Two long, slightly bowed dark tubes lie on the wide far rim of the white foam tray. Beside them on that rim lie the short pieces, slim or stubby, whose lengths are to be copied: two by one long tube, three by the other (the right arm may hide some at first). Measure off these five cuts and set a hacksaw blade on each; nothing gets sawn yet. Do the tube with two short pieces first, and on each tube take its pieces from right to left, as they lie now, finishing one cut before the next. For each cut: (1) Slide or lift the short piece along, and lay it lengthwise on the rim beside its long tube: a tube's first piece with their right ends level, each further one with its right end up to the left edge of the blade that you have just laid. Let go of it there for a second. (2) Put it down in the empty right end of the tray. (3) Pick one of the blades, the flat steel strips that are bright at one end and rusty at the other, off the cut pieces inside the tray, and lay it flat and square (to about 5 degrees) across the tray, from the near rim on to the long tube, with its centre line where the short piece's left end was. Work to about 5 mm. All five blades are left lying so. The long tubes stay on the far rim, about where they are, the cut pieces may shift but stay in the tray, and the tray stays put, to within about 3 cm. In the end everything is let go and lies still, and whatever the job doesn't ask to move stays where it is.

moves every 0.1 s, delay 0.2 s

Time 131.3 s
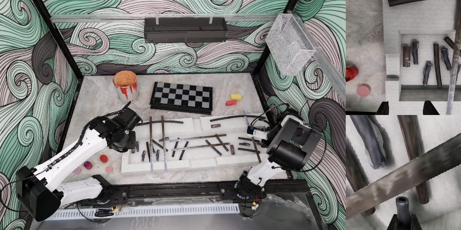C556 R614726352494600506544498590012 L452695341498596529600500507036

R499502499
hold
hold
hold
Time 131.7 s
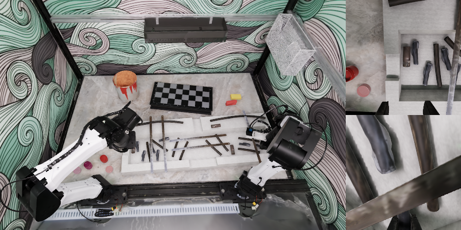C556 R613727350493600504544500590012 L452695341498596529600500507036

R500500499500500500514
R500500499500500500511
R500500500500500500509
hold
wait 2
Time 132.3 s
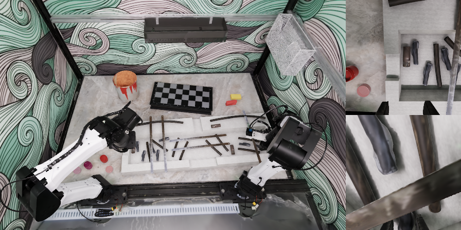C556 R613728350492600503544500590023 L452695341498596529600500507036

R497492496498500502500
R493485491496500503500
R492467491496499504500
R493449493497499503500
R492441501501498501500
R486443504502497501500
